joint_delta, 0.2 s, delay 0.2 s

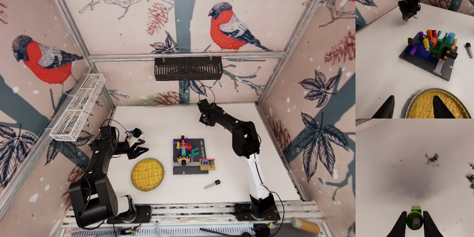R joints 23 139 116 -44 22 44, 536 -147 51, 47 -20 -86, -43 -90 -2, 19. L joints 16 77 52 -50 57 69, 281 238 183, 37 -77 -53, -89 -46 5, 49. Camera -119 63 883, 64 0 -77, -2 -100 -1

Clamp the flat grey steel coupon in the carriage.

R558386354683493501481 L458496564400479368501
